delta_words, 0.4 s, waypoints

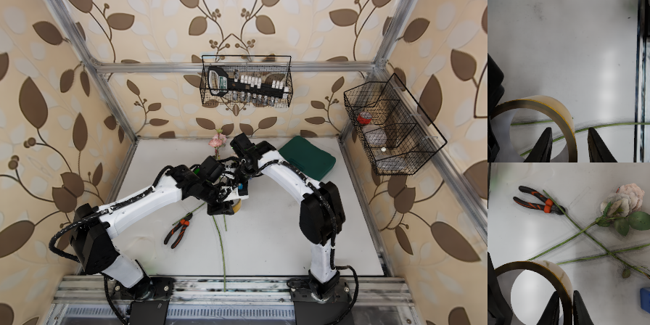R -71 715 446, -55 83 -3, 5 7 100, 12. L -59 717 367, 51 86 3, 7 -1 -100, 32. Camera 899, -1 78 62, 100 2 0

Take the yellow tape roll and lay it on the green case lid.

R up 3 tipleft 1 close 12 L left 19 up 27 near 4 cw 3 tipleft 1 open 2
